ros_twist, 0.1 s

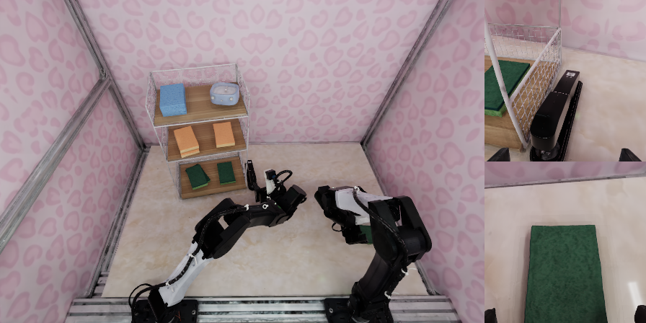R 255 -384 56, -7 -76 -65, -100 9 0, 92. L 447 -28 87, 90 36 -25, 37 -93 -1, 74. Camera -113 57 894, 64 0 -77, -1 -100 -1

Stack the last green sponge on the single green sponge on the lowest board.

right_twist: {linear: {x: -0.007, y: 0.026, z: -0.043}, angular: {x: 0.57, y: 0.02, z: 0.02}}
right_gripper: {position: 0.093}
left_twist: {linear: {x: -0.003, y: -0.009, z: -0.098}, angular: {x: -0.03, y: -0.03, z: -0.06}}
left_gripper: {position: 0.078}
